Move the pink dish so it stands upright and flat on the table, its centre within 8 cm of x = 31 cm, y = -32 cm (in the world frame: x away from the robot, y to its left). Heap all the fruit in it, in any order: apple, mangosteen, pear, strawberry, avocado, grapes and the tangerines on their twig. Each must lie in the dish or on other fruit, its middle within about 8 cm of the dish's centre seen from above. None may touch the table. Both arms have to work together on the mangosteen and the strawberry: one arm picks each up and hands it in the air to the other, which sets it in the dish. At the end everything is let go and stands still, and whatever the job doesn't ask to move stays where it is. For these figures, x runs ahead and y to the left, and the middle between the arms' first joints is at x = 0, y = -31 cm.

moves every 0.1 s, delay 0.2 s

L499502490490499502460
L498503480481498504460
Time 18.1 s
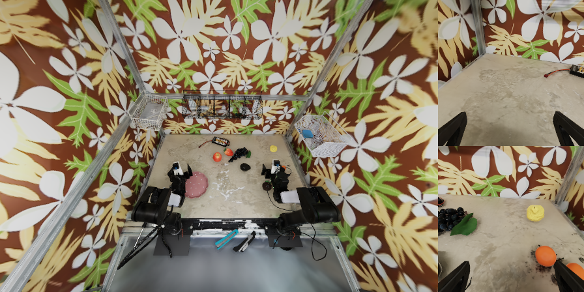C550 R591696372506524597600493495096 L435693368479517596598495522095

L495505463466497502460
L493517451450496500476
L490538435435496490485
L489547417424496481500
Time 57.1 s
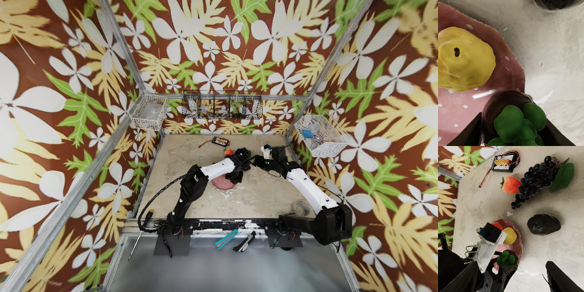C550 R555677364449570550579561496078 L527709349512599505595490470055

R535531493458556480500 L492508503500499504490
R535528492465553477500 L493507503500499503490
R535526490471549476500 L492507502500499503490
R533523487477541477500 L493506502500499503490
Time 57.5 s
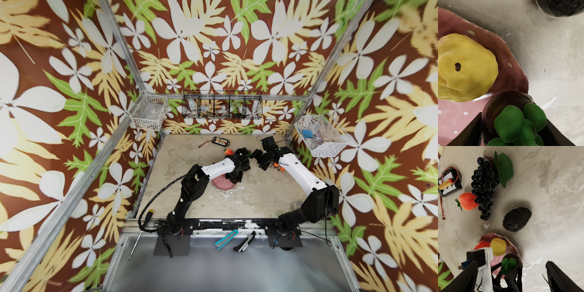C550 R560681368482593533564536432078 L527711351511599506595491471055

R530519486482534478500 L494505501
R524515485486522483500 L496505500
R519512485490513487500 L497503498
R515510486492507490500 L498502498
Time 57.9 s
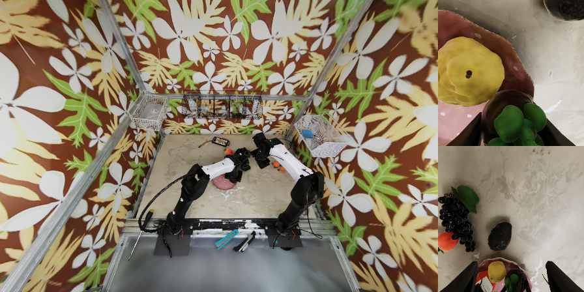C550 R565685369506597521540517410078 L526712352509599506596493471055

R512510488493504492500 L499501498
R510510490493502493500
R509510490493501494500
R507509492494501495500
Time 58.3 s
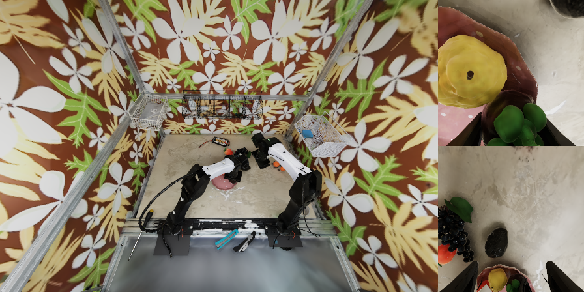C550 R567685367511598519536514408078 L525713351508599506596494471055

R505507494495500496500
R503504496497500498500
R501502498
hold
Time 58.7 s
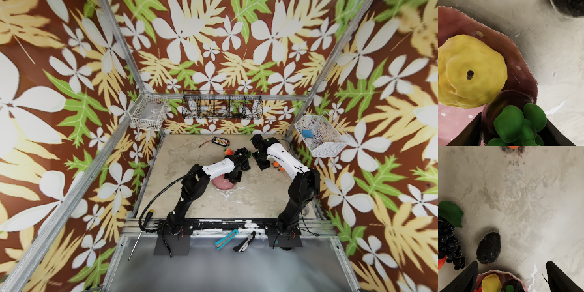C550 R568687365515598514536508407078 L525713351508599506596494471055

hold
hold
R500500501500500500507 L500500499500500500514
R500500501500500500507 L500499499500500500512
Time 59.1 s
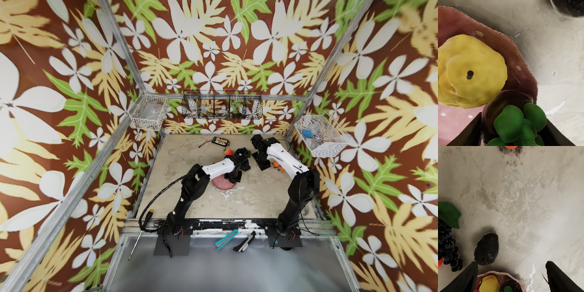C550 R569687365515598513536507407078 L525713351508599506596494471055

L500499499500500500511
hold
hold
hold
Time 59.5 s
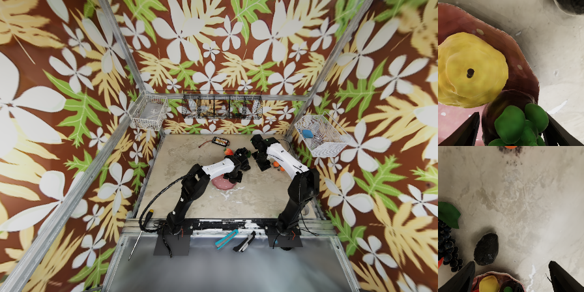C550 R569687365515598513536507407084 L525713351508600506596494472066

L500487500
L499475499
L485458500502500498500
L473442503504500496500
R485503505 L448440507508501493500
R469506510 L429446510512501492500
R452510516 L418459510514503494500
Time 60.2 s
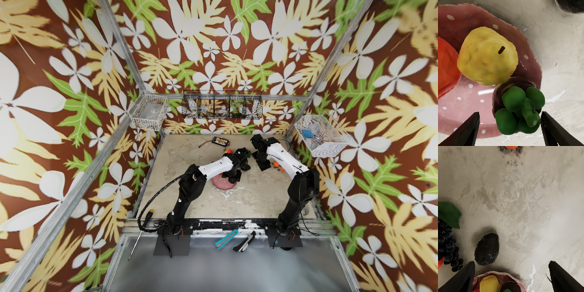C550 R568687366516598513536507407084 L518702351509599507596493473066

R445512518 L422466514517504494500
R454510515 L428469517520506495500
R465507511500503500500 L430470519521506497500
R484503503500504499500 L437471519521507499500
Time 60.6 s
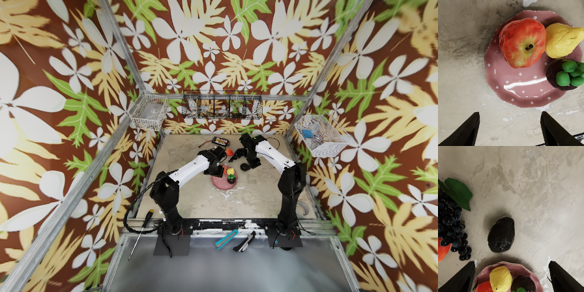C550 R552690372514598514539507408084 L492693352512598515597492476066

R496501499500504499500 L444472518520507501500
R503500497499503499500 L457477515517508502500
R504500498 L466480513515507503500
R503500498 L482485511511507502500
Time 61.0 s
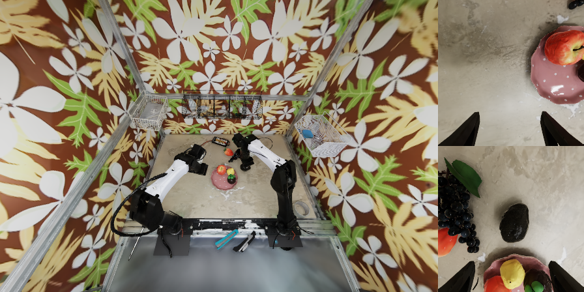C550 R545692374514598514537508407084 L467685356513594532597495475066

R502500499 L494489509509506500500
R502500499 L501491508507505499500
R502500500 L502491507506504499500
L502490507506503498500
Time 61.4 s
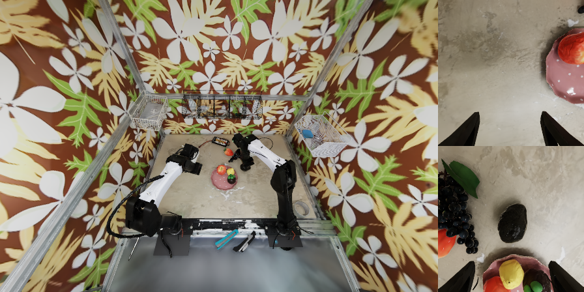C550 R546692373515598514536507407084 L462684357512593536596499472066

L502490507506503498500
L502490507506502498500
L502493505504501499500
L502496503
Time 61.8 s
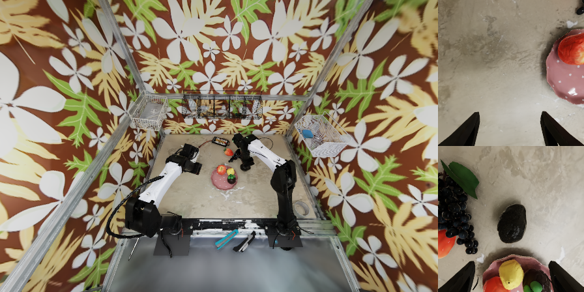C550 R546692373515598513536507407084 L462683358512591539595500470066

hold
hold
hold
R501509501
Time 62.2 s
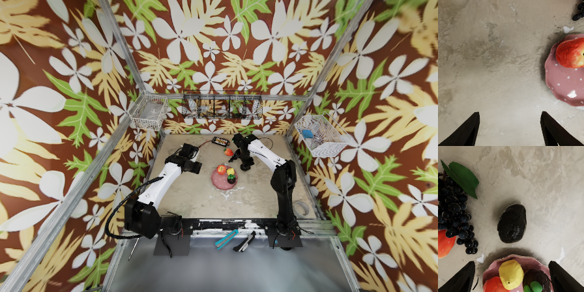C550 R546692373515598513536507407084 L462682359513591540595500470066

R503518502
R505533503
R507542506
R506543510
R504540513504499502500
R501535514504498502500
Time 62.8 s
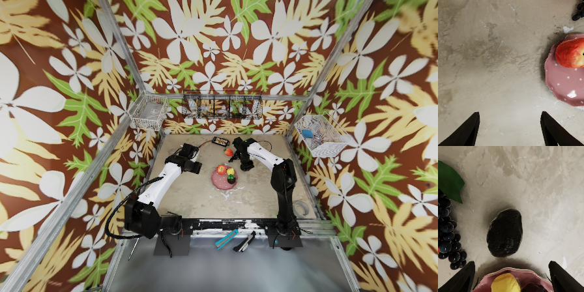C550 R548701372517598510535504406084 L462682359513591540595500470066

R501533512503498501500
R500527511502498501500
R501523508
R501515506 L500502499
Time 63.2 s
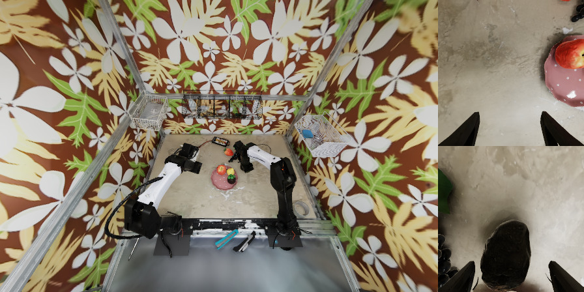C550 R549712375516598512534506406084 L462681359513590541595500470066

R501511503
R501508501
R502507500
R502507499
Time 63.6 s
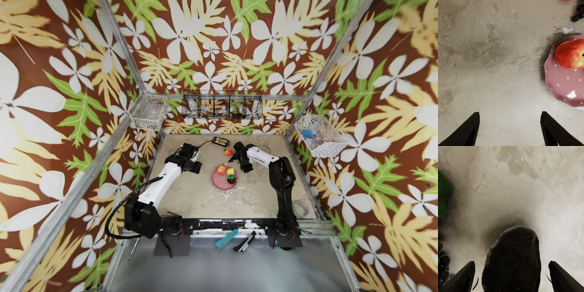C550 R549714377515598514534508406084 L462682359513590541595500470066

R502507499
R502506499
R501505499
R500503500
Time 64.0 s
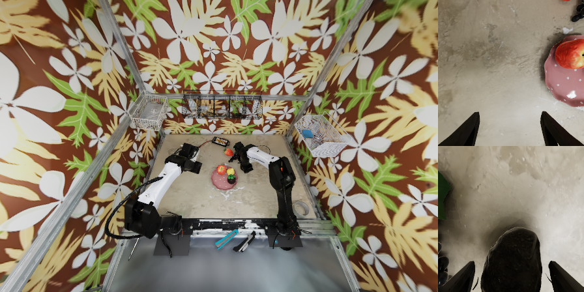C550 R550715376516598514535507407084 L462682359513590541595500470066

hold
hold
hold
hold
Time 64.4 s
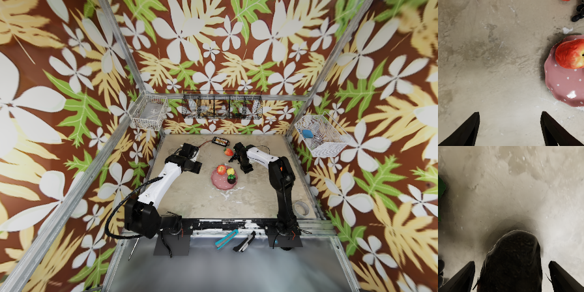C550 R550716376516598513536507407084 L462682359513590541595500470066

hold
R500499500500500500460
R500499500500500500460
R500499500500500500460
R500499500500500500460
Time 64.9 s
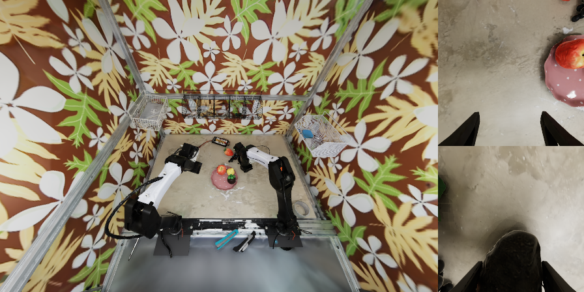C550 R550716376516598513536507407056 L462682359513590541595500470066

R500499500500500500460
R500499500500500500460
R500488499 L509505511500508498500
R499478499 L518509523500516497500
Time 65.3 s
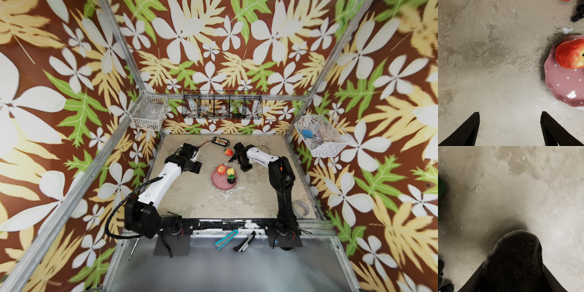C550 R550716376516598513536507407055 L462682359513590541595500470066

R493459494499494500490 L534514543502528494500
R486444490499488501490 L545511560507537491500
R482447484496473501490 L555507573513544487500
R478454477493460501490 L559505577517548485500
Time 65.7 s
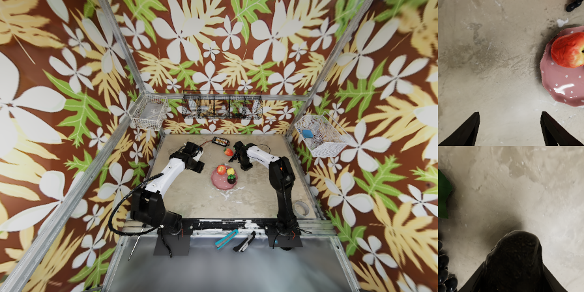C550 R549710377516598512539505408055 L469690367523592531588494452066

R476465474491451501490 L561504576521549483500
R476472475491447502490 L561504574523549482500
R475476477492444503490 L556502565523545482500
R474475478493443504490 L551500558523541483500
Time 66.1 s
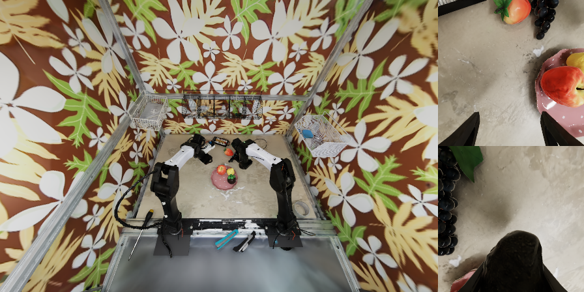C550 R544703371514599509572497430055 L487697390548585524558490419066

R472474479494442506490 L540498544520534485500
R471473480495442507490 L533496535518528486500
R471474479496442508490 L520493519512519490500
R471474479497442508490 L511492508507512493500
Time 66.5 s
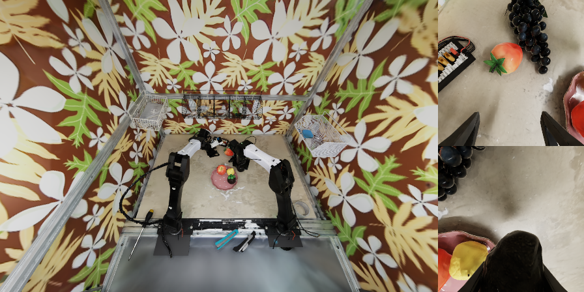C550 R538701366509599504597492478055 L501701407566573518527500404066

R471474479497441509490 L505492501504507495500
R470473480498441510490 L503493501502505496500
R470473480498441511490 L502494501502503497500
R471474479498442511490 L501495502501503497500
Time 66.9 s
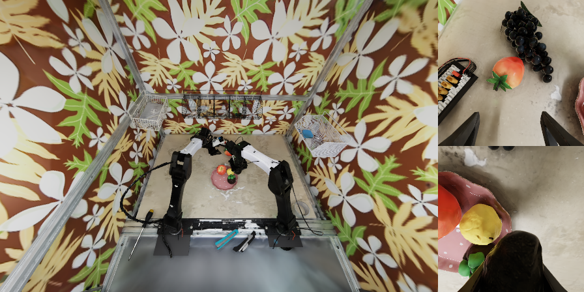C550 R532700361505600501596495526055 L503701408570570516519504402066

R471475478499442512490 L501497502501502497500
R471477477499442512490 L500498502
R471478476499441513490
R470476476499441513490
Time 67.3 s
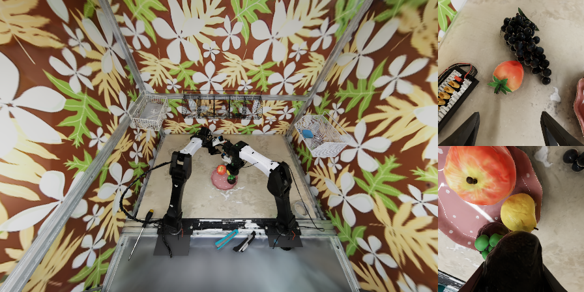C550 R526697357500600498568501573055 L504699408572568516517505402066

R469477477500441514490 L500502500
R469480476499442514490 L500502500
R470489473499442514490
R470495471498442514490
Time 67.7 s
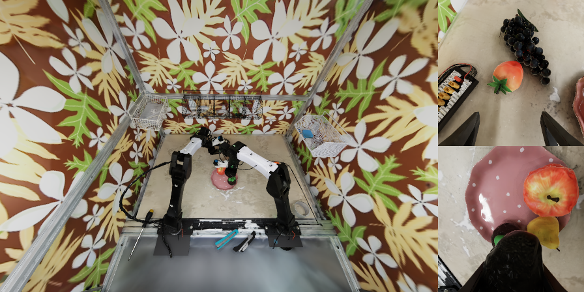C550 R519693352494600496519506598055 L504699408572567515516505401066

R472518470497451511490
R474538470496461509490
R482552476495475506490
R487552485496486506490 L500502499
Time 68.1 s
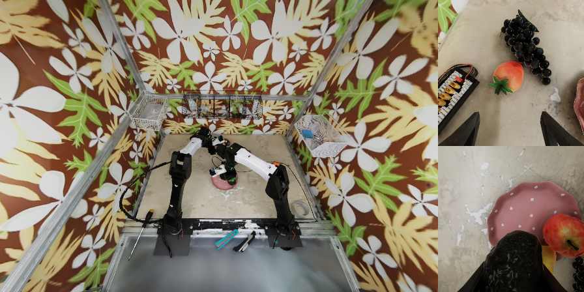C550 R513694346490599491468505595055 L504699409572567516516505401066

R487539494498493507490 L500502499
R487527497499496507490 L500502499
R486513499499498507490
R488506497498498506490
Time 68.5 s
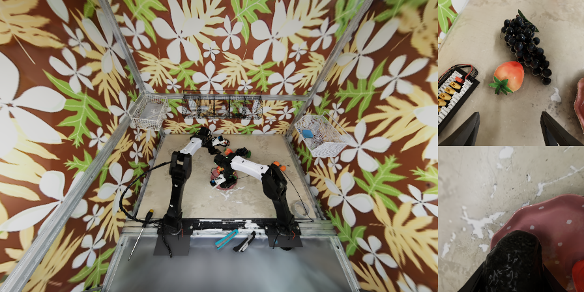C550 R513710341493599486454510588055 L504699409572567516516505401066

R491502495497499505490
R492501493497499505490
R493501492496499504490
R494501492496499504490
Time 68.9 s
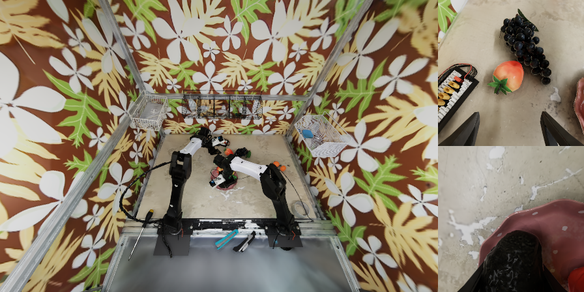C550 R511713343491599488453506588055 L504699409572567515516505401066

R495499493497499503490
R496500494497499502490
R498499496
R499499497
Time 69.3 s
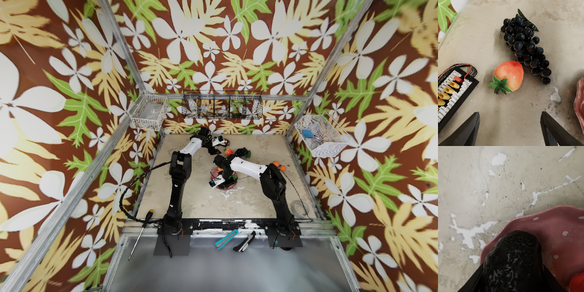C550 R510713342488598485452507588055 L504699409572567515516505401066

hold
hold
hold
R500500499500500500514 L500500500500500501528
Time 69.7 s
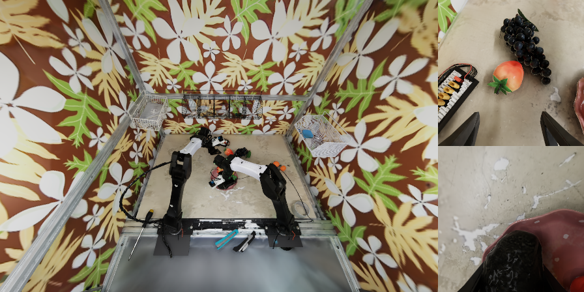C550 R510713341487598484452508587055 L504699409572567515516505401066

R500500499500500500512 L499500500500500501528
R500500499500500500511 L500500500500500501515
hold
hold
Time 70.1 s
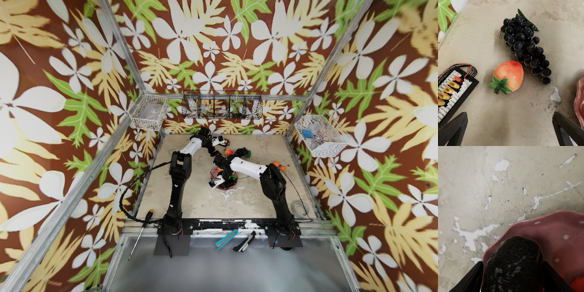C550 R509713341487598484452508587066 L504699409572567515516505401094

hold
R503488502 L506506503
R504476504 L512512506
R512456511500506502500 L522521510
